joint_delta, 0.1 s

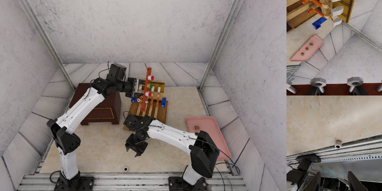R joints 55 90 73 -62 -24 85, 126 -7 143, -25 36 -90, -49 -85 -20, 46. L joints -36 112 125 -47 25 -109, 392 -66 353, 36 -78 -51, 69 -14 71, 48. Camera -129 -73 881, 67 1 -74, 0 -100 -1

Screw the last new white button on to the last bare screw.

R563583534486547484501 L500500500500500500456
